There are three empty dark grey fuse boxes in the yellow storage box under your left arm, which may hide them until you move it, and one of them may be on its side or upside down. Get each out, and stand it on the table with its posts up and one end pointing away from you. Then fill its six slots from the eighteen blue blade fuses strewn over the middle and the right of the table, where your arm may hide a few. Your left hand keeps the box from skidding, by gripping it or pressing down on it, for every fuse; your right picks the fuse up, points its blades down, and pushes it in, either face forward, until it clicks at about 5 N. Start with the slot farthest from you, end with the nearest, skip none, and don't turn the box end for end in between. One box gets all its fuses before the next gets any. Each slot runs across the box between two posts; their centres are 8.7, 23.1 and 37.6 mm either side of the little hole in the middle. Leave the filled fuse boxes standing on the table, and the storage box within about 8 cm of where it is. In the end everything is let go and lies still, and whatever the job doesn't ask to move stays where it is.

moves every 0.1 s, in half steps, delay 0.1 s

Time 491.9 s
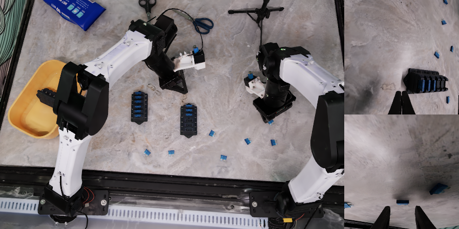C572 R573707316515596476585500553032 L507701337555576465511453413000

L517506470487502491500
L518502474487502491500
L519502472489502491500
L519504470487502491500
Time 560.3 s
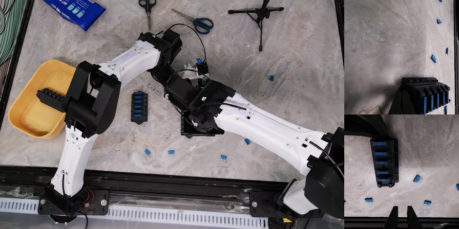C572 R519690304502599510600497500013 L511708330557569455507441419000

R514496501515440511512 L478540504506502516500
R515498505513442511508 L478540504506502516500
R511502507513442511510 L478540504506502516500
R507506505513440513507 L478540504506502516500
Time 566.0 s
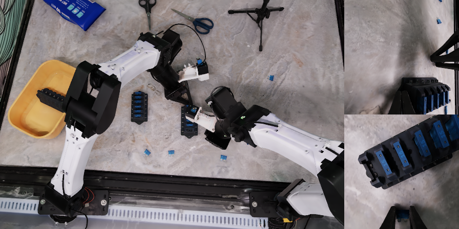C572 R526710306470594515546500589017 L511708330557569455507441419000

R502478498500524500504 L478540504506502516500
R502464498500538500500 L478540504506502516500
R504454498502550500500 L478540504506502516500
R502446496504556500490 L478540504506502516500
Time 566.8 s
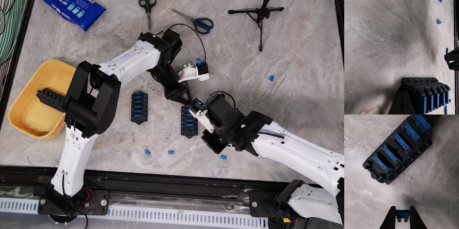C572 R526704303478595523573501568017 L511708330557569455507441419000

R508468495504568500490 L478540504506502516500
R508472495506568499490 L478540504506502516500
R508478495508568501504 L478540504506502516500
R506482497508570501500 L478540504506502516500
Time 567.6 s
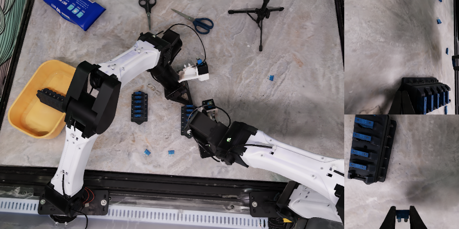C572 R526704298495596529599500517017 L511708330557569455507441419000

R507518505510564497490 L478540504506502516500
R505518510512558499490 L478540504506502516500
R503510512512546499504 L478540504506502516500
R501504514512532501500 L478540504506502516500
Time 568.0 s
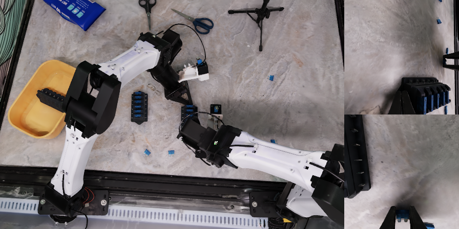C572 R528709296506596528599497490017 L511708330557569455507441419000

R499498514512520501490 L478540504506502516500
R501498514512514499490 L478540504506502516500
R501498512510510497504 L478540504506502516500
R503498512510506495500 L478540504506502516500
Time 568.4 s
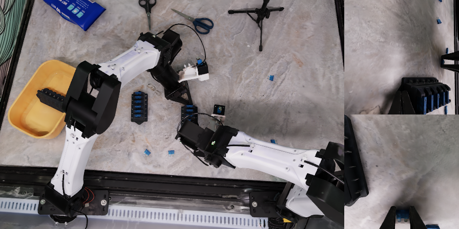C572 R527710297507596529598499481017 L511708330557569455507441419000

R503498510510504495500 L478540504506502516500
R503498510510504495490 L478540504506502516500
R503498512510504495531 L478540504506502516500
R503498510508504495532 L478540504506502516500
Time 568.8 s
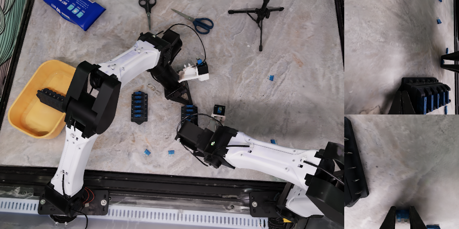C572 R527710297507595530598499480021 L511708330557569455507441419000

R503496510506504495522 L478540504506502516500
R501496506 L478540504506502516500
R500496504 L478540504506502516500
L478540504506502516500
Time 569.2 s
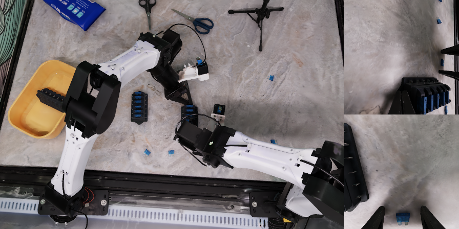C572 R527710298509594532598498478047 L511708330557569455507441419000

R504488500 L478540504506502516500
R506480497498500500500 L478540504506502516500
R521466494490500503500 L478540504506502516500
R537454490480500506500 L478540504506502516500
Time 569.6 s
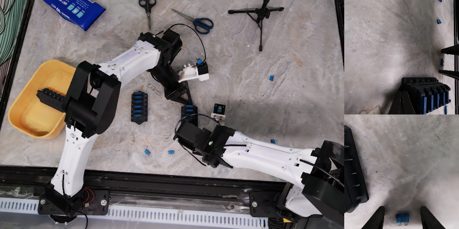C572 R528709298510594532597497478047 L511708330557569455507441419000

R549452485467498511500 L478540504506502516500
R552460481457496512500 L478540504506502516500
R538478474449490513492 L478540504506502516500
R521490470443488514492 L478540504506502516500
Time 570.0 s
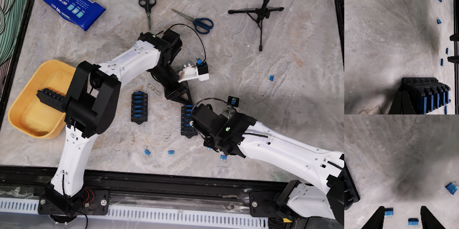C572 R536704299508598521596498473046 L511708330557569455507441419000

R491498475441486518492 L478540504506502516500
R472506479441486518500 L478540504506502516500
R460510478449488517500 L478540504506502516500
R460506478457490516500 L478540504506502516500
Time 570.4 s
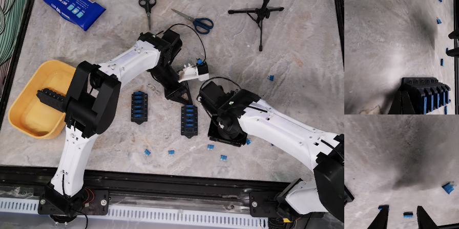C572 R536705300504600496597495475037 L511708330557569455507441419000

R464502479467492515500 L478540504506502516500
R472498483473494515500 L478540504506502516500
R476498484477496512500 L478540504506502516500
R484494483481498510500 L478540504506502516500
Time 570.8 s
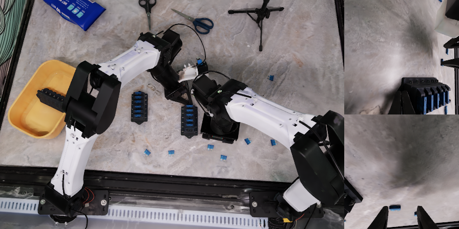C572 R531707300500599484597496478037 L511708330557569455507441419000

R484494485483498510500 L478540504506502516500
R484494485483498508500 L478540504506502516500
R481496488483498508500 L478540504506502516500
R485496487483498508500 L478540504506502516500
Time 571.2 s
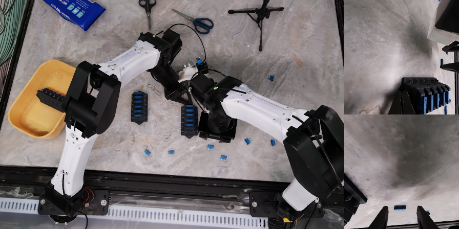C572 R528707300499598479597496478037 L511708330557569455507441419000

R490494485487498507500 L478540504506502516500
R494490484489498507500 L478540504506502516500
R496490484489498507500 L478540504506502516500
R496490484489498507500 L478540504506502516500
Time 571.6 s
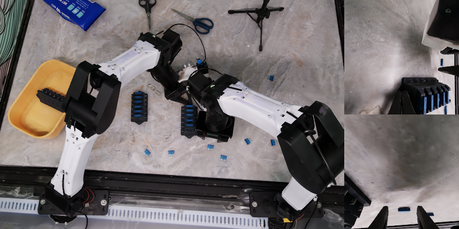C572 R527708300498597477597496478037 L511708330557569455507441419000

R497490486491498507500 L478540504506502516500
R499492488492498505500 L478540504506502516500
R499494492494498503500 L478540504506502516500
R500494496 L478540504506502516500
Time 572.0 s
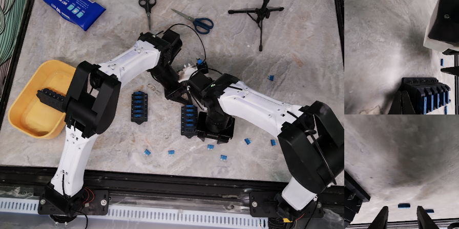C572 R527707298497596474598497479037 L511708330557569455507441419000

L478540504506502516500
L478540504506502516500
L478540504506502516500
L478540504506502516500
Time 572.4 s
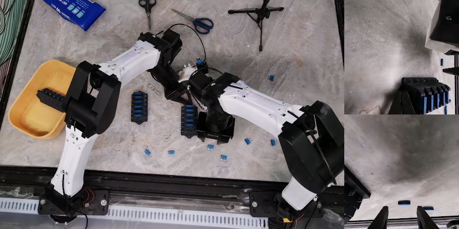C572 R527707298496596472598498479037 L511708330557569455507441419000

L478540504506502516500
R500502500 L478540504506502516500
R502504498 L478540504506502516500
R502506496 L478540504506502516500
R501508494 L478540504506502516500
R503512492 L478540504506502516500
R503514492 L478540504506502516500
R501516492 L478540504506502516500
R499514494 L478540504506502516500
R498516496 L478540504506502516500
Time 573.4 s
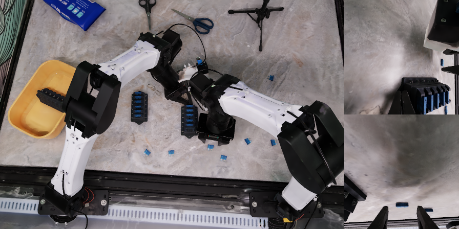C572 R527708297497596472598497479037 L511708330557569455507441419000

R500514496 L478540504506502516500
R498514498 L478540504506502516500
R500512496 L478540504506502516500
R500510496 L478540504506502516500
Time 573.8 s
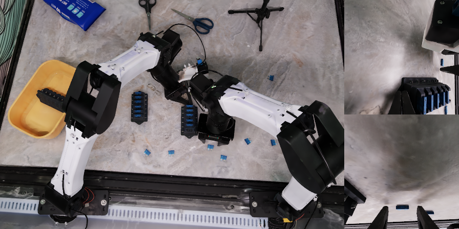C572 R527709297496596472598498479037 L511708330557569455507441419000

R502510496 L478540504506502516500
R501510494 L478540504506502516500
R502508496 L478540504506502516500
R500506498 L478540504506502516500
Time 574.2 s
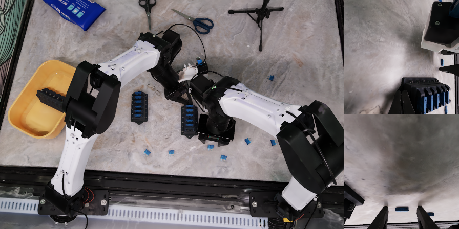C572 R528709297496596472598498479037 L511708330557569455507441419000

L478540504506502516500
L478540504506502516500
L478540504506502516500
L478540504506502516500
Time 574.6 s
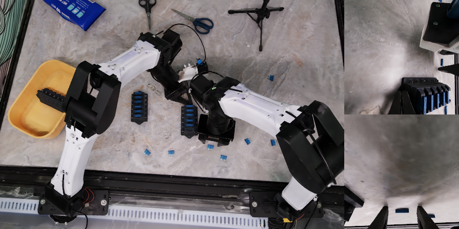C572 R527710297496596473598498479037 L511708330557569455507441419000

R500500498500498500470 L478540504506502516500
R500500498500498500470 L478540504506502516500
R502500498500498500486 L478540504506502516500
R502500500500498500491 L478540504506502516500
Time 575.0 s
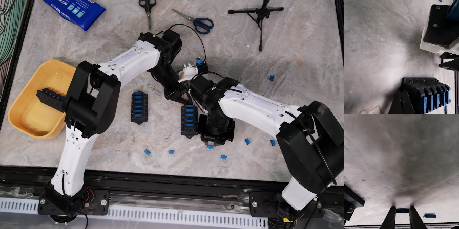C572 R527710297495596473598499479017 L511708330557569455507441419000

R502500500500498500491 L478540504506502516500
R502500500500498500491 L478540504506502516500
R502496500 L478540504506502516500
R502492500 L478540504506502516500
R502478500 L478540504506502516500
R502464500 L478540504506502516500
R502450500 L478540504506502516500
R496438504 L478540504506502516500
R495430507504500504490 L478540504506502516500
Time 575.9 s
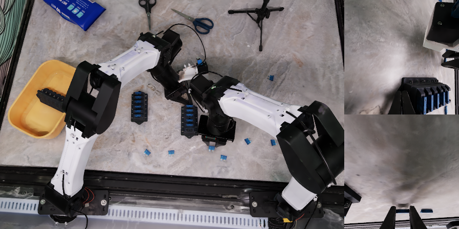C572 R528708296497596471598496479017 L511708330557569455507441419000

R497428506506500503490 L478540504506502516500
R498430504512498501490 L478540504506502516500
R500432502520498500490 L478540504506502516500
R496434502534496499490 L478540504506502516500
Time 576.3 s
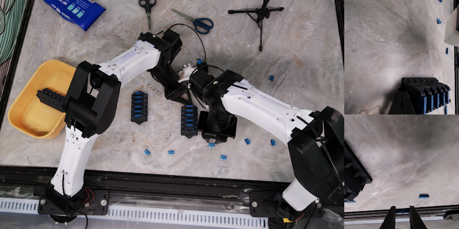C572 R527701297497596473598498480017 L511708330557569455507441419000

R495434507546496497490 L478540504506502516500
R491440511554498495490 L478540504506502516500
R493450513558500494490 L478540504506502516500
R488458519560502494490 L478540504506502516500
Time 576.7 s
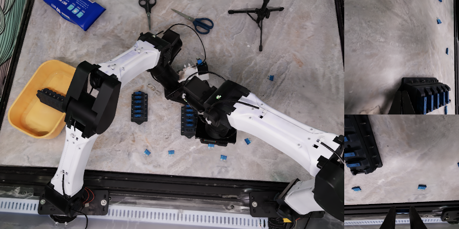C572 R525692295499600492599499486017 L511708330557569455507441419000

R484460524564504496490 L478540504506502516500
R479458528566504497490 L478540504506502516500
R477458530566506499490 L478540504506502516500
R475458535568506501490 L478540504506502516500
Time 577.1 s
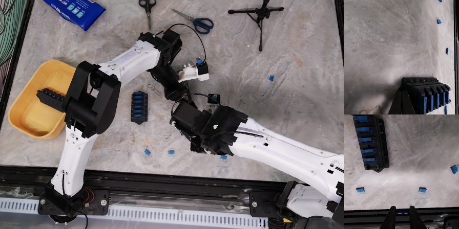C572 R523689293505598518600497491017 L511708330557569455507441419000

R473458537569506503490 L478540504506502516500
R472460537569506503490 L478540504506502516500
R470458537569504505490 L478540504506502516500
R470460539571504507490 L478540504506502516500
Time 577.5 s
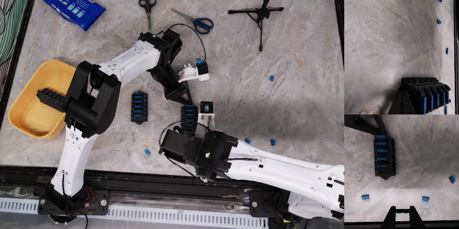C572 R519687294507589545600496494017 L511708330557569455507441419000

R470464539571504505490 L478540504506502516500
R470468541571504505490 L478540504506502516500
R468472541569504505490 L478540504506502516500
R470474543569502505490 L478540504506502516500
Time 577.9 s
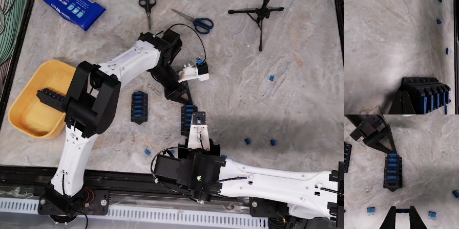C572 R516686296506572569600495496017 L511708330557569455507441419000

R470472543569502507490 L478540504506502516500
R474478541563500508490 L478540504506502516500
R476482539555500511490 L478540504506502516500
R479490536541502510490 L478540504506502516500
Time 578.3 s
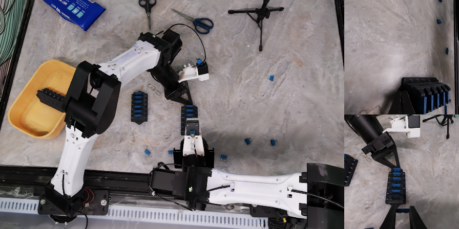C572 R513688300506552585600493497017 L511708330557569455507441419000

R479496534531502511490 L478540504506502516500
R483492528521502510490 L478540504506502516500
R486494523517502508490 L478540504506502516500
R490492523513502509490 L478540504506502516500
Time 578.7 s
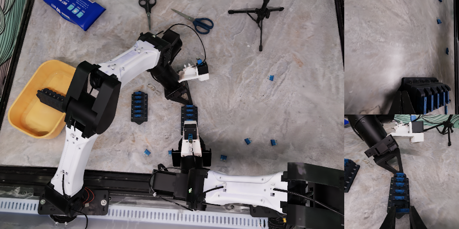C572 R511691303504543590600495498017 L511708330557569455507441419000

R494496523513504507490 L478540504506502516500
R496494520511504505490 L478540504506502516500
R494492519511504505490 L478540504506502516500
R496494517511504505490 L478540504506502516500
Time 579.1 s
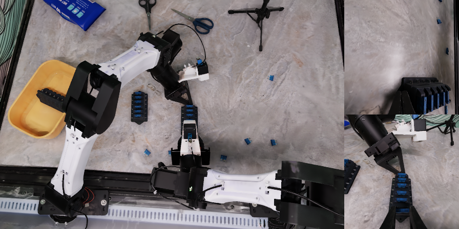C572 R511693304503541591600496498017 L511708330557569455507441419000

R500494516511504505490 L478540504506502516500
R499494514508504503490 L478540504506502516500
R499492514509504505490 L478540504506502516500
R497490514509504505490 L478540504506502516500
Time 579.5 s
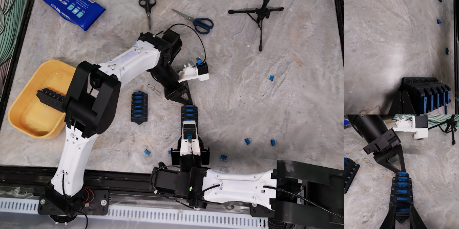C572 R511695305503541591600496499017 L511708330557569455507441419000

R499490514509504505490 L478540504506502516500
R499488514508504503490 L478540504506502516500
R499486514508504503490 L478540504506502516500
R499486514508504503490 L478540504506502516500
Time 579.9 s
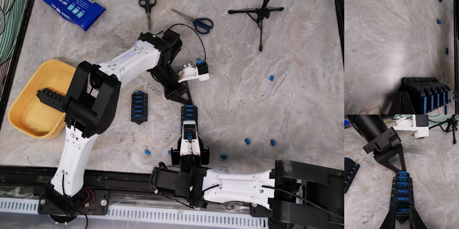C572 R511696305502541591600497499017 L511708330557569455507441419000

R499486512508504503490 L478540504506502516500
R499488510508504503490 L478540504506502516500
R499490506506502501490 L478540504506502516500
R500492504 L478540504506502516500
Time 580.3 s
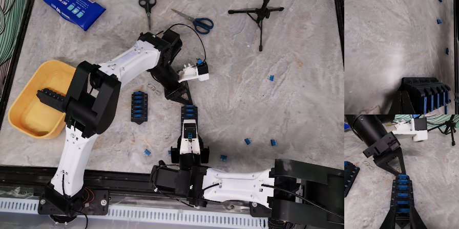C572 R510695306503539592600498498017 L511708330557569455507441419000

R500494502 L478540504506502516500
L478540504506502516500
L478540504506502516500
L478540504506502516500
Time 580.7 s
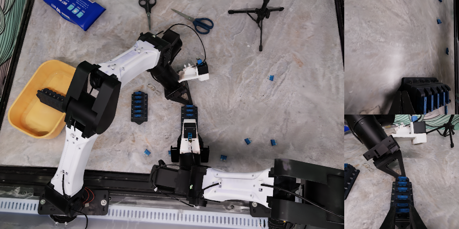C572 R511694306504537593600498497017 L511708330557569455507441419000

R500502500 L478540504506502516500
L478540504506502516500
R500506500498500498490 L478540504506502516500
R502512500498500496490 L478540504506502516500
R504514500497500494490 L478540504506502516500
R504518498497500492490 L478540504506502516500
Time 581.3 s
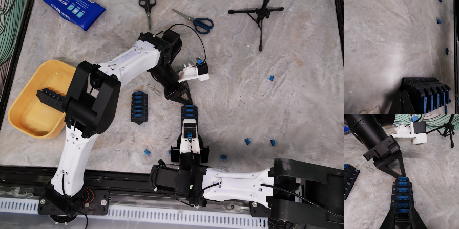C572 R510694306504537593600498497017 L511708330557569455507441419000

R502518498497500494490 L478540504506502516500
R502518498495500494490 L478540504506502516500
R502516498496500496490 L478540504506502516500
R500516498496500496490 L478540504506502516500
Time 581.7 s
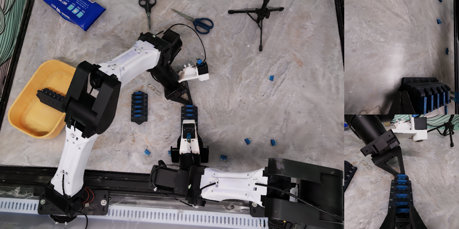C572 R511696306505538593600495497017 L511708330557569455507441419000

R500518498494500497490 L478540504506502516500
R500518498494500499490 L478540504506502516500
R500514498 L478540504506502516500
R498512498 L478540504506502516500
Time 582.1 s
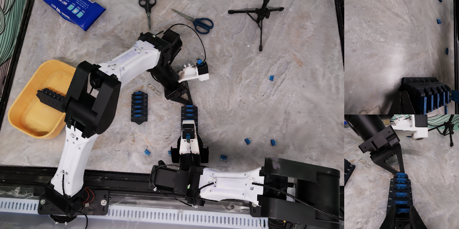C572 R511698306505538592600493497017 L511708330557569455507441419000

R498512498 L478540504506502516500
R498510498 L478540504506502516500
R498510498 L478540504506502516500
R498510498 L478540504506502516500
R498508498 L478540504506502516500
R498506498 L478540504506502516500
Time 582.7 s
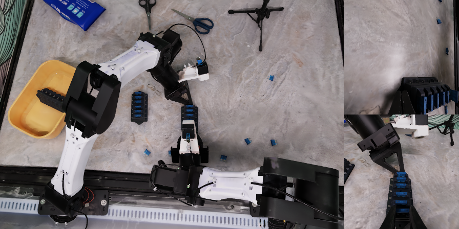C572 R511698306505538592600493497017 L511708330557569455507441419000

R498504498 L478540504506502516500
R498504498 L478540504506502516500
L478540504506502516500
L478540504506502516500
